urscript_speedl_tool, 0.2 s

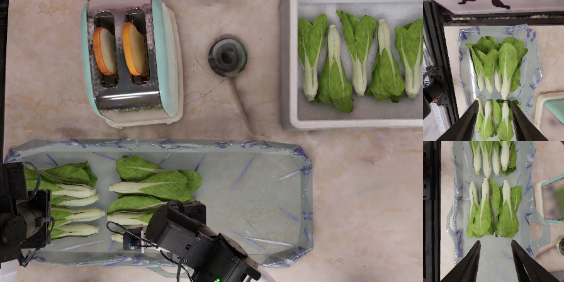R -96 788 -127, -42 90 12, -1 -13 99, 52. L -362 779 -112, -19 98 -2, -1 1 100, 56. Camera 953, -3 100 4, 100 3 0

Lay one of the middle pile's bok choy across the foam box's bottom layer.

speedl(in_tool([0.037, 0.061, 0.105, 0.00, 0.09, -0.07]), a=5) # right
rq_move(114) # right
speedl(in_tool([0.000, 0.000, 0.000, 0.00, 0.00, 0.00]), a=5) # left
rq_move(105) # left
